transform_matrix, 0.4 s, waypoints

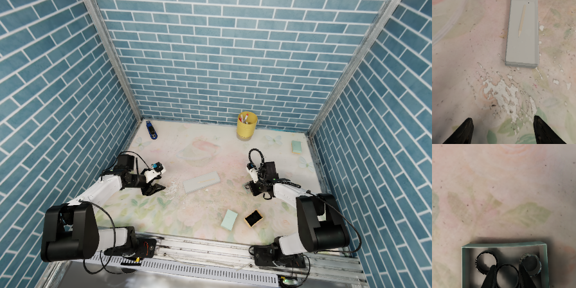R 307 -220 23, 43 26 -87, 51 -86 0, 22. L 260 227 89, 34 -61 -71, -86 -51 2, 60. Camera -122 -42 861, 64 2 -77, 5 -100 2
right matrix: 0.748 0.506 0.430 0.307 0.437 -0.862 0.256 -0.220 0.500 -0.003 -0.866 0.023; gripper: 0.022
left matrix: 0.379 -0.859 0.345 0.260 -0.606 -0.512 -0.609 0.227 0.699 0.022 -0.714 0.089; gripper: 0.060

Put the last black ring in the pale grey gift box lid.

right matrix: 0.731 0.520 0.442 0.303 0.442 -0.854 0.274 -0.221 0.520 -0.005 -0.854 0.023; gripper: 0.018
left matrix: 0.379 -0.859 0.345 0.260 -0.606 -0.511 -0.609 0.227 0.700 0.022 -0.714 0.089
